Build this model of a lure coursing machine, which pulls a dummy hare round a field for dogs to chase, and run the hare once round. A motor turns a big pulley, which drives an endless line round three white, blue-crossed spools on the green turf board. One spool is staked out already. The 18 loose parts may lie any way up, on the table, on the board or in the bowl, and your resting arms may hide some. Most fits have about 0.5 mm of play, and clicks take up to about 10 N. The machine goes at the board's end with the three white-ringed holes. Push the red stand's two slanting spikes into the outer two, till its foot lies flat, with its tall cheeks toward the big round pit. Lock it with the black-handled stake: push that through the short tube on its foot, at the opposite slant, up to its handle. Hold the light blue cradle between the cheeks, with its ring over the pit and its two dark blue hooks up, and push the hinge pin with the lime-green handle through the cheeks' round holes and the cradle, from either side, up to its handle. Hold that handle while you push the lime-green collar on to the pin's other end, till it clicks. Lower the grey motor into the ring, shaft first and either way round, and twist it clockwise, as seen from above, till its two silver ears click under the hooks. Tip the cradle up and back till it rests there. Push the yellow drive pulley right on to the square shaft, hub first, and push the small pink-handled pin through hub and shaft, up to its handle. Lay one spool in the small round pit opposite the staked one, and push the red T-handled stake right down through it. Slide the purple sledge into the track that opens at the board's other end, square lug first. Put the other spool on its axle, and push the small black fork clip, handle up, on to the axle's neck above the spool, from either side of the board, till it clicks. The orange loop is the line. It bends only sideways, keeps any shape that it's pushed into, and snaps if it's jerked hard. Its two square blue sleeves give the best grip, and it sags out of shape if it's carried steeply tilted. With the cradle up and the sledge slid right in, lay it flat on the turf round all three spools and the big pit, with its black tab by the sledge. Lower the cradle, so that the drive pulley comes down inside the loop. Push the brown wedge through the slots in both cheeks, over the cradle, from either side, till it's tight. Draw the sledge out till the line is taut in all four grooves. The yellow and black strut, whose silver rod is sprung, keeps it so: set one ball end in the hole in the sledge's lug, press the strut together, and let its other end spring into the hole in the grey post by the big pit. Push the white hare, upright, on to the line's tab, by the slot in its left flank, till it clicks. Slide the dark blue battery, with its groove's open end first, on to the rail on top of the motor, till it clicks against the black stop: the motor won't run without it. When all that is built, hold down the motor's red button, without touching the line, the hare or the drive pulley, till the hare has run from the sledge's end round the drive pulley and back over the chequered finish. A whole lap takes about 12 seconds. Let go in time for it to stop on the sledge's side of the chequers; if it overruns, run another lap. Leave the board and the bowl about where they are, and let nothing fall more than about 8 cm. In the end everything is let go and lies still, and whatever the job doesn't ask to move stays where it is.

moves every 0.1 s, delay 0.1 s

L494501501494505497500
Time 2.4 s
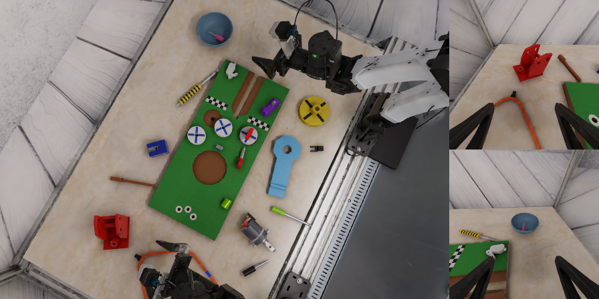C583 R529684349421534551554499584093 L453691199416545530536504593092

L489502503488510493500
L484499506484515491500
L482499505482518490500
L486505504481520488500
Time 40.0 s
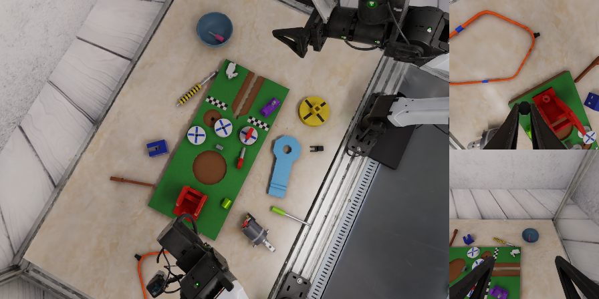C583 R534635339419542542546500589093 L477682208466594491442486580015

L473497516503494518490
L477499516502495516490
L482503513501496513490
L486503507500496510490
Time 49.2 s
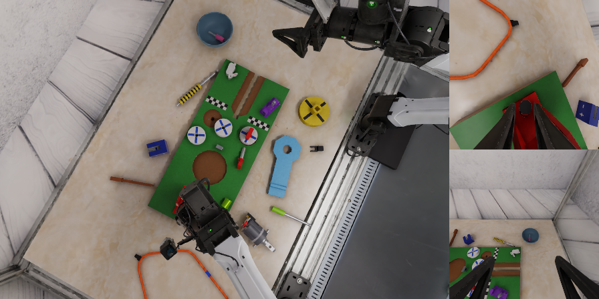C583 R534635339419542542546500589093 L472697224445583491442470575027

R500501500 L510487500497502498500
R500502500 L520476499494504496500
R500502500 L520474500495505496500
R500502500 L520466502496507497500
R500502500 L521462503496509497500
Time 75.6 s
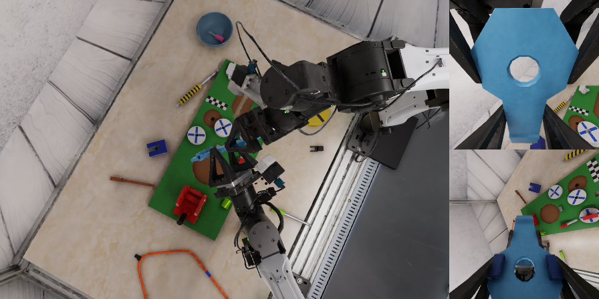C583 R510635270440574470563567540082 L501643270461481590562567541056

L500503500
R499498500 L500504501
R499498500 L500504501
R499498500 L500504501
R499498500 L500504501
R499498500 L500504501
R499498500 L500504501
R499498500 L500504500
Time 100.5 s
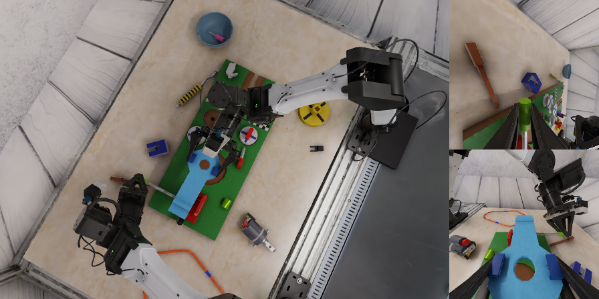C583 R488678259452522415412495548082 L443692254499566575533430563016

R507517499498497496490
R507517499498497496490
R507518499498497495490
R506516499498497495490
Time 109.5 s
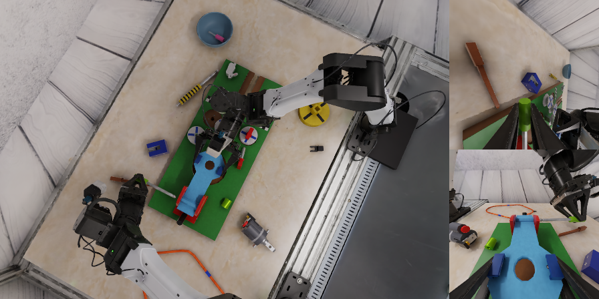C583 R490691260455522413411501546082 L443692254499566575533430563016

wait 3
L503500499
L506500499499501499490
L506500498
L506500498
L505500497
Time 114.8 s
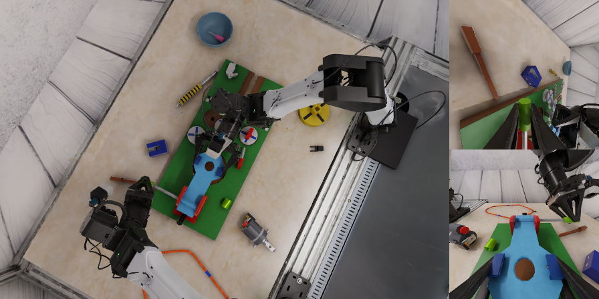C583 R490691259455522413411501546082 L447692252501567574532429563016

L501500499500500500509
L503500498
L506501497
L508501496
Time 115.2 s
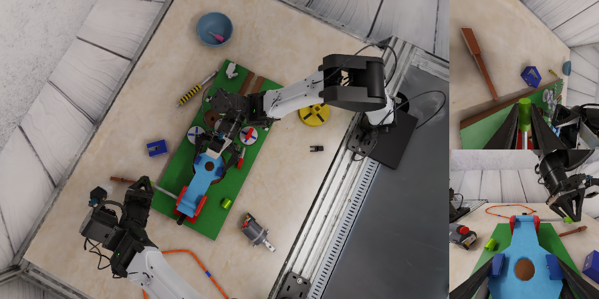C583 R490691259455522413411501546082 L447692252501567575533429563016

L510501494
L511501493
L509501494
L509502494498499498500
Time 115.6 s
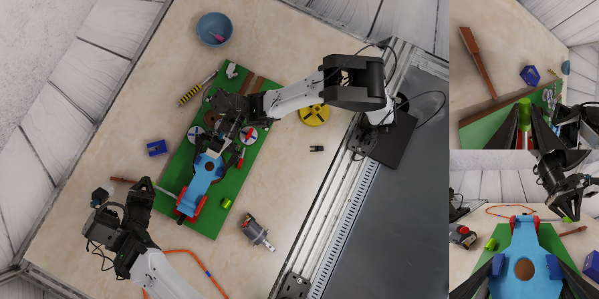C583 R490691259455522413411501546082 L448692252500565576534429561016

L508503494497499497500
L508504494497499497500
L508504494497499496500
L508504494497499496500
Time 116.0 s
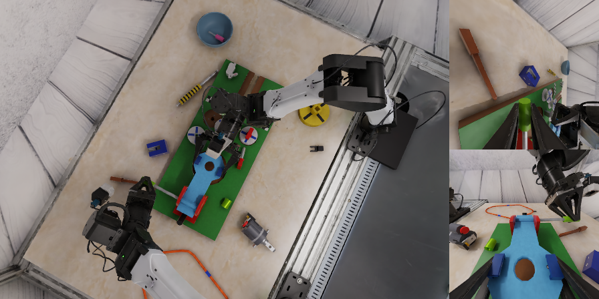C583 R490691259455522413411501546082 L448691252499565576535429561016

L508504494497499496500
L508505494497499496500
L507504495497499496500
L506505496498500496500
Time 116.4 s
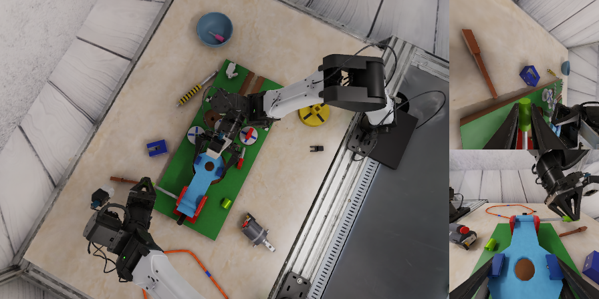C583 R490691259455522413411501546082 L449691251499566575534429562016

L501502499
L498500501
L498500502
L498500502
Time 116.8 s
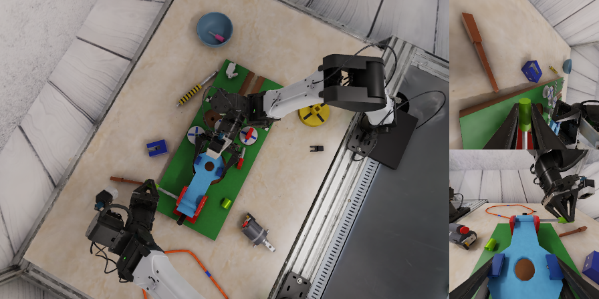C583 R490691259455522413411501546082 L451692250501567574531429563016

L498500502
L498500502
L498500502
L498500501
L498500501
L498500502
L498500502
L498500502
L498500501
L498500501
L498500501
R500500500500500500514 L498500501
R500500500500500500512 L498500501
R500500500500500500511 L498500501
R499498500
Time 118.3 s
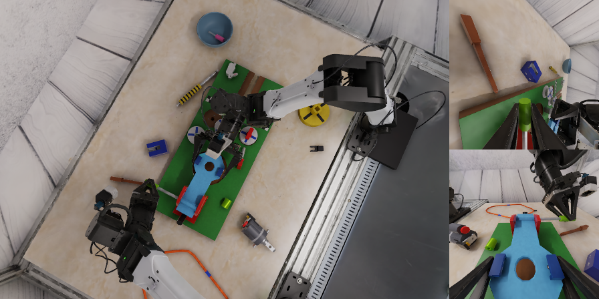C583 R491691259456522413411502546092 L451692250501567574532429563016

R499497500
R499497500
R499497500
R499497500
R499497500
R499498500
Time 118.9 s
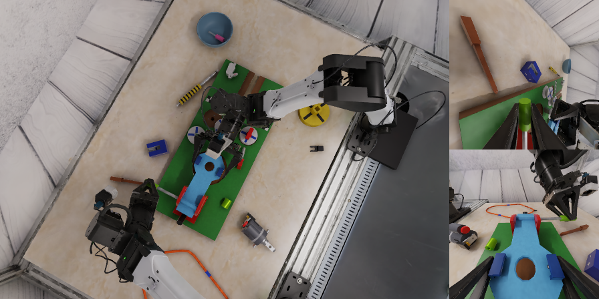C583 R491691259455522413411502546092 L450692250501567575533429563016

hold
L504501498
L508501496
L513501493
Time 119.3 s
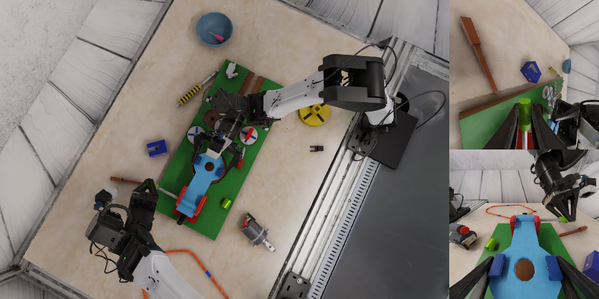C583 R490691259455522413411501546092 L450692250501566575533429562016

L518500490
L520500487
L518499487497500501500
L515499488497500501500
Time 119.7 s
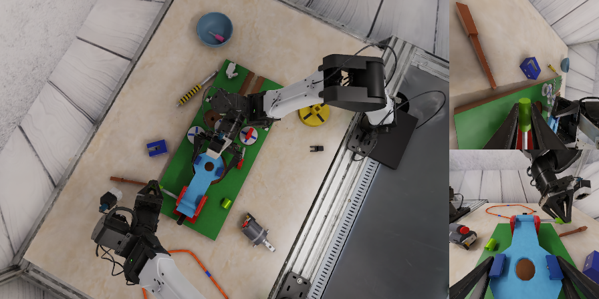C583 R490691259455522413411501546092 L454693249501565576532427561016

L514499489497499501500
L514499489497499501500
L515500488496499500500
L514500489496500500500
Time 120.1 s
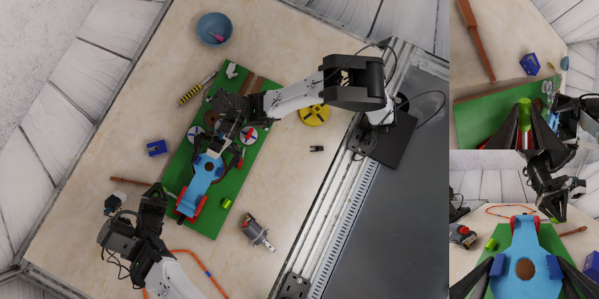C583 R490691259455522413411501546092 L456693248501564577532427561016

L512500490496500500500
L510500491496500500500
L509500492496500500500
L508500492496500500500
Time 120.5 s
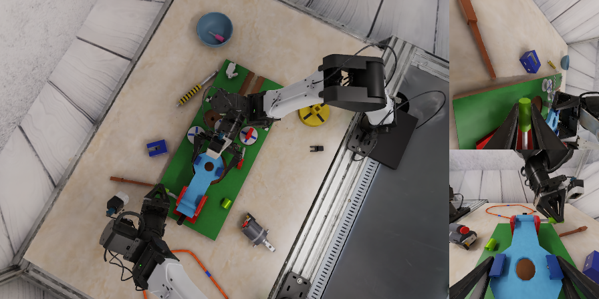C583 R490691259455522413411501546092 L458693247501564576532427561016

L508500492496500500500
L508500492496500500500
L507500493497500500500
L505500494
L503500497
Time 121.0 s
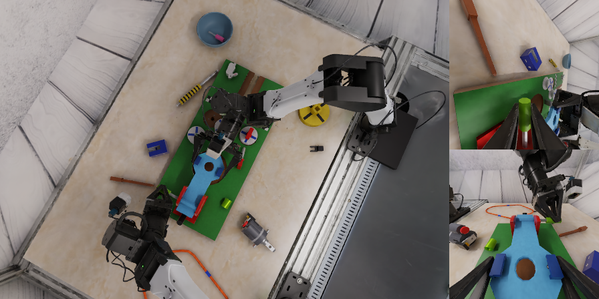C583 R490691259455522413411501546092 L459693246500566575533429562016

L503500498
L503500499
hold
hold
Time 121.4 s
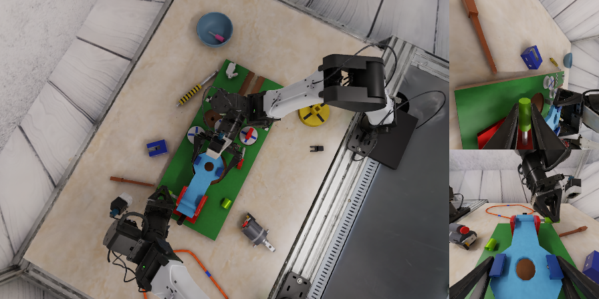C583 R490691259455522413411501546092 L460693245501567574533430563016

hold
L505500498
L510499495
L513500494
L511500495
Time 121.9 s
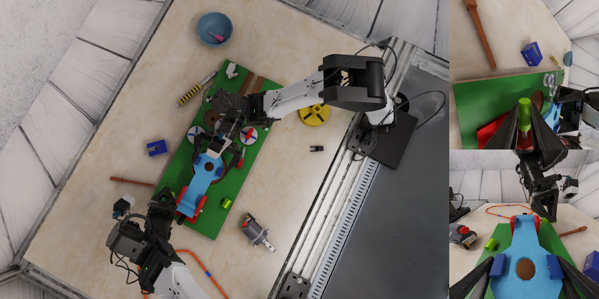C583 R490691259455522413411501546092 L463693244502567574532430563016

L508500497
L504500499500499500500
L503502499499499498500
L505504498499499496500
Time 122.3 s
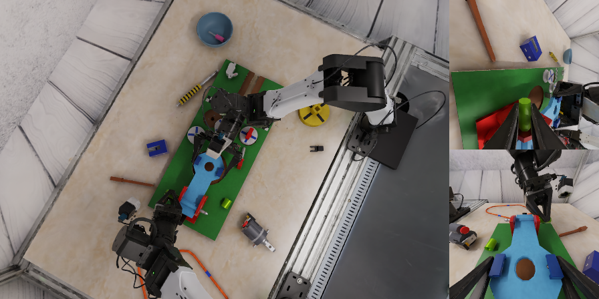C583 R490691259455522413411501546092 L465692243501567575533429562016

L506505498498499496500
L509506498498500495500
L511507497498500493500
L510507497498499494500
L510507497498499494500
L510507497498499494500
L509507497498499493500
L509508497497499493500
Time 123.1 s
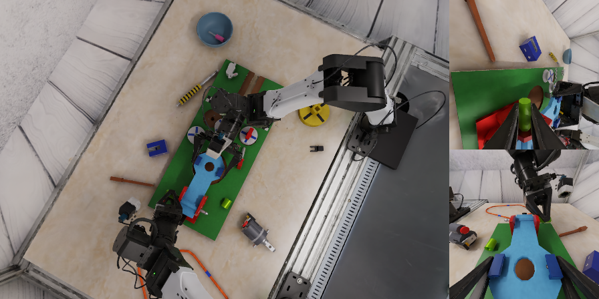C583 R490691259455522413411501546092 L466692243501566575534429562016

L509508497497499493500
L509507497498500494500
L509507497498500494500
L506506497498500495490
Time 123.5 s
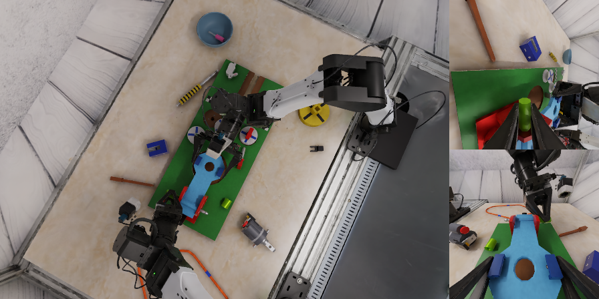C583 R490691259455522413411501546092 L466692243501566575533429562016

L503504498498499497490
L501503499499499498485
L498501499499499499486
L497500500500499500486
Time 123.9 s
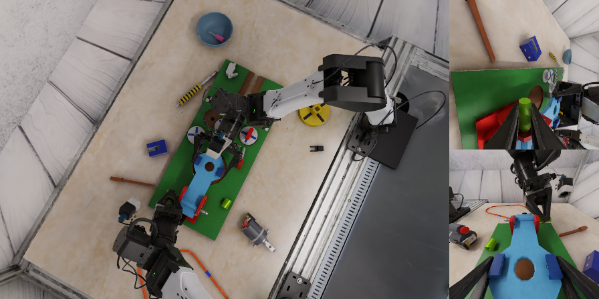C583 R491691259455522413411501546092 L466692243501566575533429562016

L497500500
L497500500
L497501500
L497501500
L497500500
L498500500
L498500500
L498501501
L498500501
L498500501
L498500500
L498500500
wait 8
R509498513501500498500
R517497525501499496500
R517495523501499497500
R523476524502500499460
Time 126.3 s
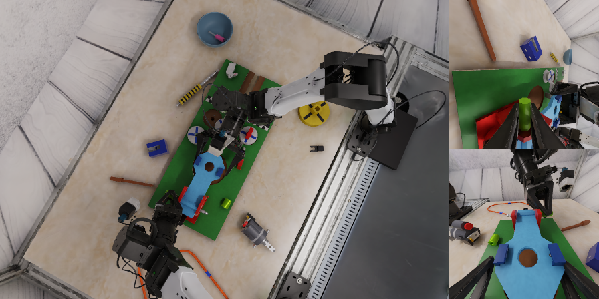C583 R493693263456524414412506547092 L465692243501567574533429563015

R531461519504501499460
R545454507507502497473
R551454495510503496494
R549475485515505493500
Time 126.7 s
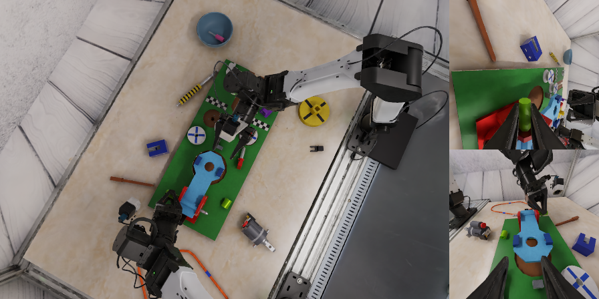C583 R503682269453528416414506550049 L465692243501567574533429563016

R544496479519507489500
R529510485516506489500
R515524484516506490500
R503530481517506491500
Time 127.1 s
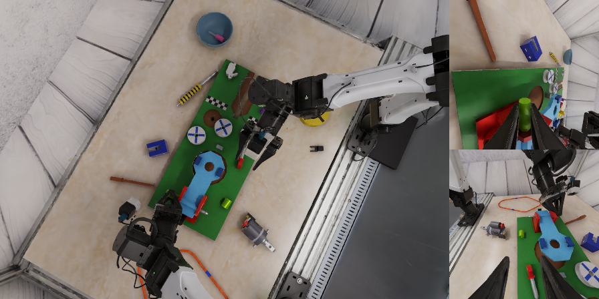C583 R516675262454541421415504552048 L465692243501567574533429563016

R499528481516506493500
R492529477514504494500
R484529480512505496500
R478527480510504497500
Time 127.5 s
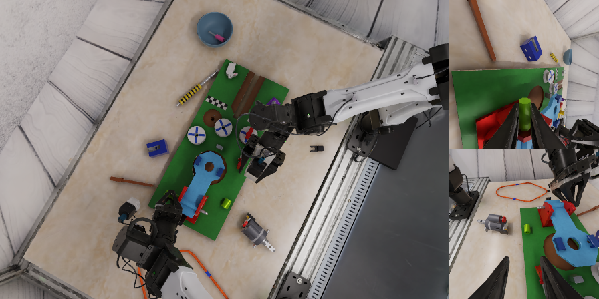C583 R518684253457556429416503554048 L465692243501567574533429563015

R480515485507504500500
R478506488505504503500
R478502490503503504500
R478503488502502504500
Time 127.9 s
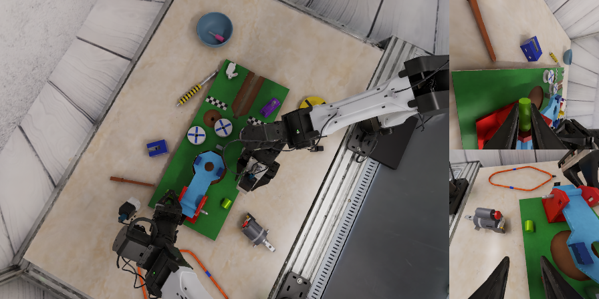C583 R516692248459564435417504556048 L465692243501567574533429563015

R480504489502502504500
R484501491502502504500
R485499492501501504500
R484497492501501504500
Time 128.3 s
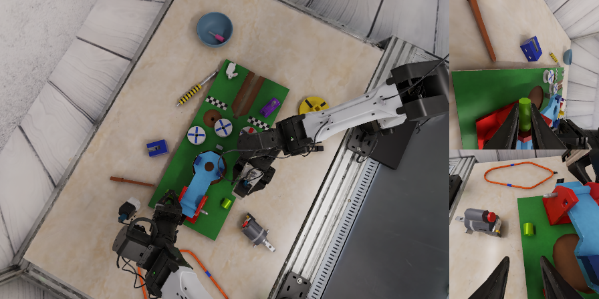C583 R514695246459565436417503556048 L465692243501567574533429563015

R484499492500501504500
R485500491500501504500
R486501491500500504500
R487498493501500504500
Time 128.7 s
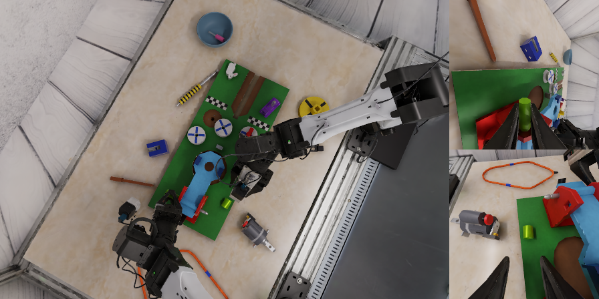C583 R512697244459565436417503556048 L465692243501567574533429563015

R487496495500500504500
R488493496500501504500
R489494497500501504500
R489494497500501504500
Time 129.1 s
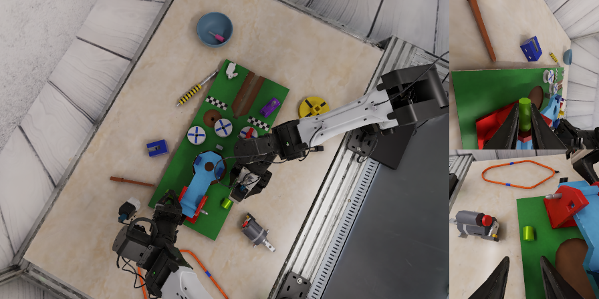C583 R512698243459566436417503556048 L465692243501567574533429563015

R489494497500500504500
R491495497500500503500
R494498498
R498500499
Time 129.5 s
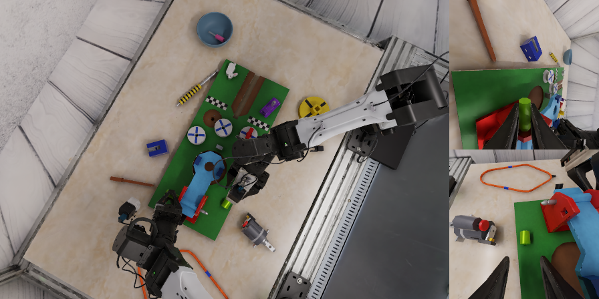C583 R509696243457564436417501556048 L465692243501567574533429563015

hold
hold
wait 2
R495506493500498501500
R491512488500497501500
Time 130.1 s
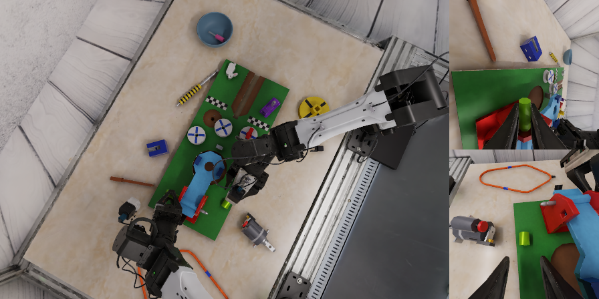C583 R509696243457564437417500556048 L465692243501567574533429563015

R491513487499496501500
R493512488499497501500
R494508490499497501500
R493505489499497502500
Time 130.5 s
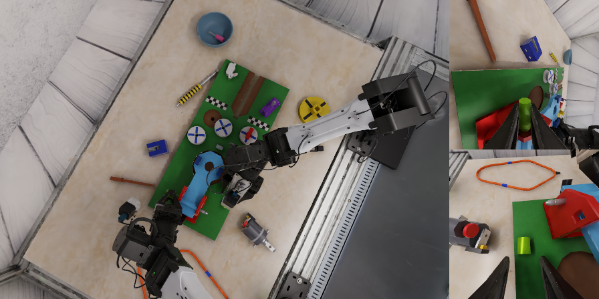C583 R506702239459565436416501555048 L465692243501567574533429563015

R494504490499498501500
R497505492
R498505493
R497505493
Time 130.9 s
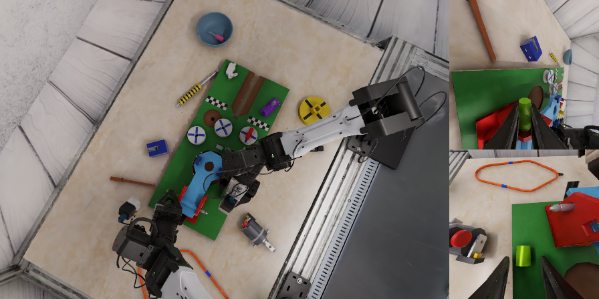C583 R504703236459564435415500553048 L465692243501567574533429563015

R497505493
R497504495
R498502498
hold
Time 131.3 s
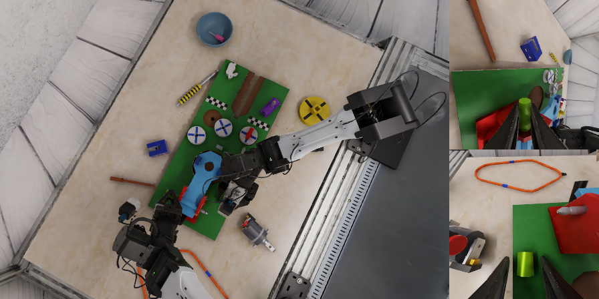C583 R504705234460564434415500552048 L465692243501567575533429563015

hold
hold
hold
R500501500500500500460
R500501500500499500460
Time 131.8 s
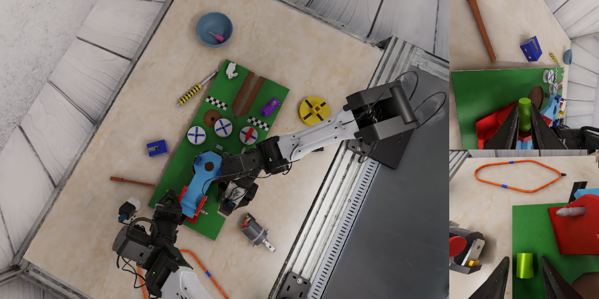C583 R503705234460564434415500552038 L465692243501567575533429563015

R500501501500499500473
R500501501500500500481
R501501501500500500481
R501501500500499500481
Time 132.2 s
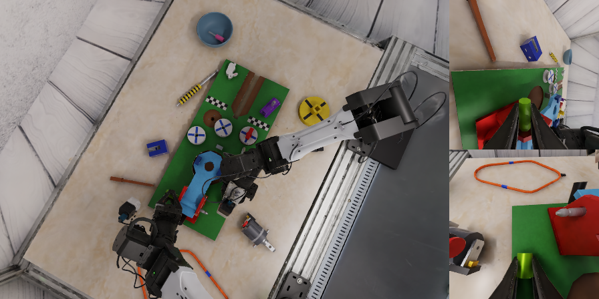C583 R503705234460564434415500552021 L465692243501567575533429563015

hold
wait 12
R503490502502504494490
R505480505503508490490
R503463504504514488490
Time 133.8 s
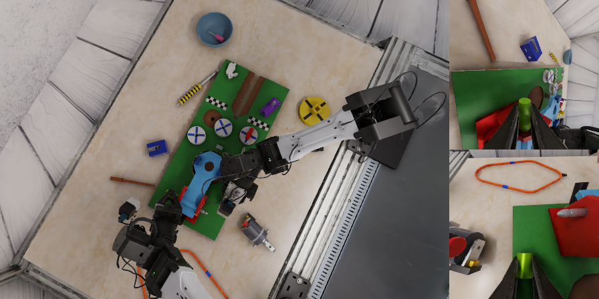C583 R503705234461565434415502552021 L465692243501567575533429563015

R500446501505518489490
R498443498505522491490
R497448498506524492490
R500466502507527490490
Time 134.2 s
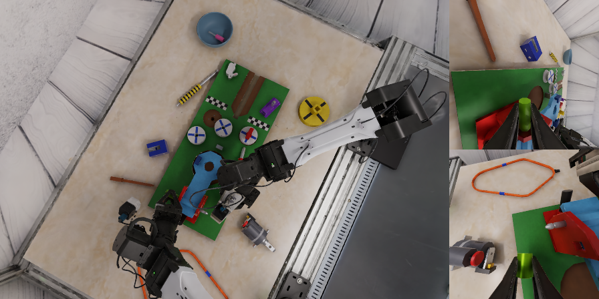C583 R503697233462571441421508561021 L465692243501567575533429563015

R502479506507528488490
R502484507507529490490
R500484506507530492490
R498486505508531494490
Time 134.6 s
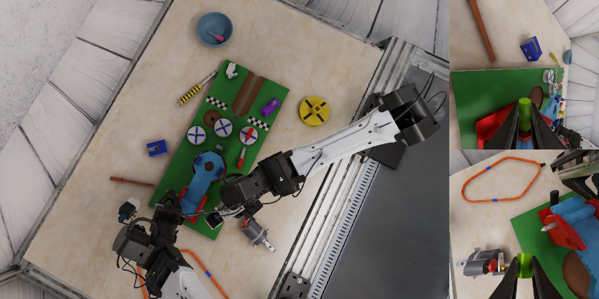C583 R504690230458580456440512579021 L465692243501567575533429563015

R497488505508531496490
R496494506508532497490
R498500508508532497490
R497500508508532499490
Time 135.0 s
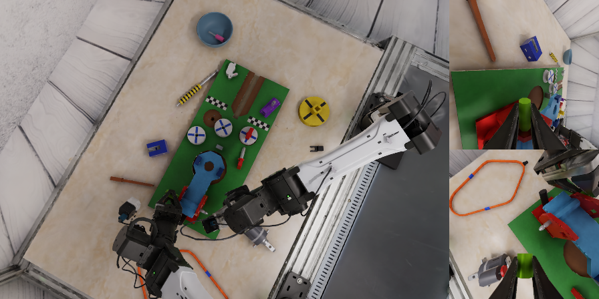C583 R504687228454584471461510592021 L465692243501567575533429563015

R497498507508532501490
R496496507508532504490
R495495507508533507490
R496496508508532509490
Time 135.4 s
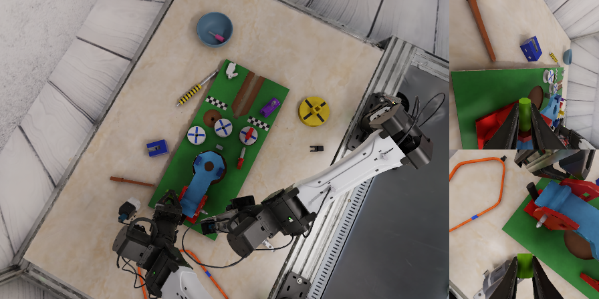C583 R504689226450586489486504599021 L465692243501567575533429563015

R495495508507532511490
R495495508507531513490
R494494508506531515490
R493494507506529518490
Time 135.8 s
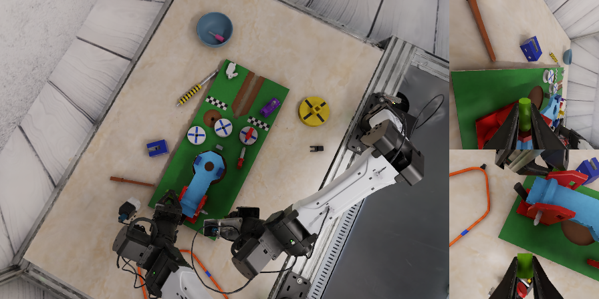C583 R503691223445583507511499599021 L465692243501567575533429563015

R492494507506527520490
R488493510506524520490
R484492511505521519490
R483490513504518517490
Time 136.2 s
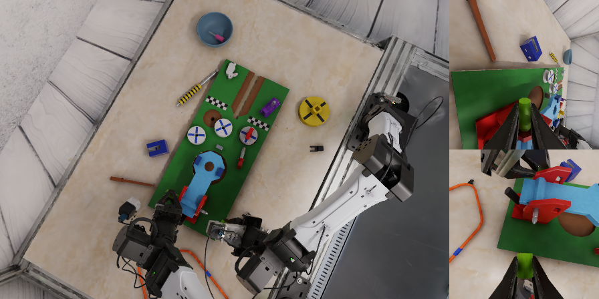C583 R502694222438576522531498595021 L465692243501567575533429563015

R487487513504513514490
R489486513504510511490
R489485513504508510490
R487487512504507509490
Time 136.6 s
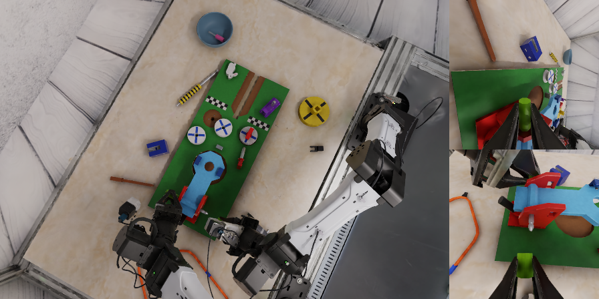C583 R499695223435571528540500592021 L465692243501567575533429563015

R487489512504507508490
R486490513504507508490
R488489513503506508490
R492488513504506507490
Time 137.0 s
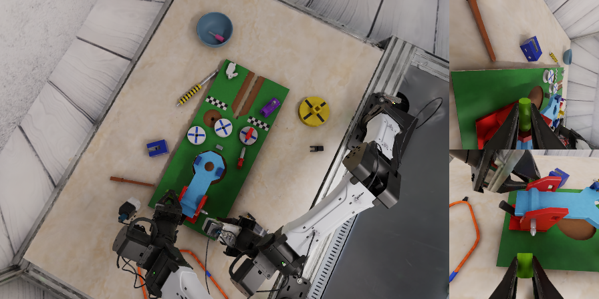C583 R497695223434569530542500591021 L465692243501567575533429563015

R493487511503505507490
R495488510504505507490
R495488510504505506490
R495488510504505506490
